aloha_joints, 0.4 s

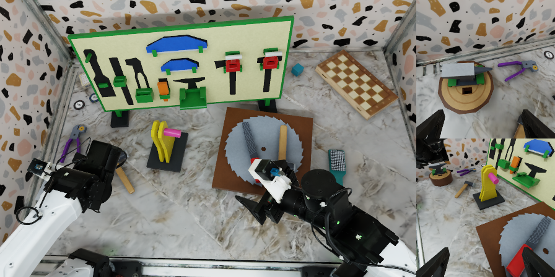R joints 42 46 30 -10 -14 -6, 196 -72 202, 48 76 -43, 84 -54 -1, 87. L joints -14 65 41 -55 -51 -83, 218 385 145, 32 72 -62, 94 -32 11, 87. Camera -13 -21 860, 44 7 -90, 3 -100 -6
[-0.251, 1.129, 0.722, -0.964, -0.897, -1.452, 0.94, 0.737, 0.809, 0.532, -0.183, -0.238, -0.102, 0.94]

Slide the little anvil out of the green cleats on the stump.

[-0.189, 1.155, 0.604, -0.949, -1.016, -1.489, 0.95, 0.737, 0.809, 0.532, -0.183, -0.238, -0.102, 0.94]
